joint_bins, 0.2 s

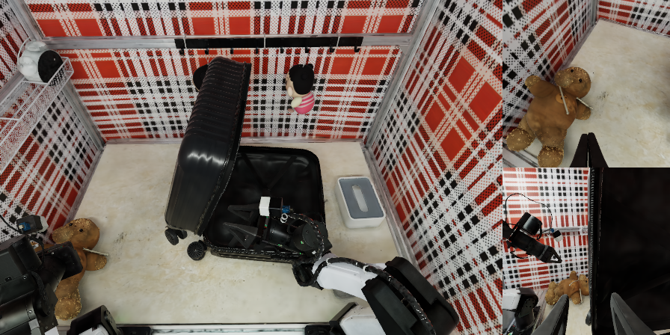R joints 36 76 21 77 -39 17, 209 -19 302, 21 93 29, 98 -20 -5, 44. L joints 29 25 51 -64 4 2, 150 372 260, 71 33 -62, 42 -91 0, 0. Camera -122 -67 885, 64 0 -77, -1 -100 -1

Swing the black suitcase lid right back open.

128 128 129 127 128 128 127 128 128 128 128 128 128 0
